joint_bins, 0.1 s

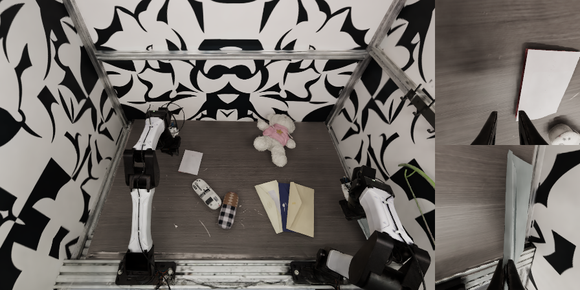R joints -25 70 48 -57 23 -31, 173 -460 113, -1 -43 -90, 6 -90 42, 1. L joints 0 144 134 -78 9 4, 490 261 62, 1 -18 -98, -10 -98 17, 21. Camera -123 66 904, 62 -1 -78, 0 -100 1

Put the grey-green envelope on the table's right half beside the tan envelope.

143 128 119 131 135 144 0 128 128 128 128 128 128 63
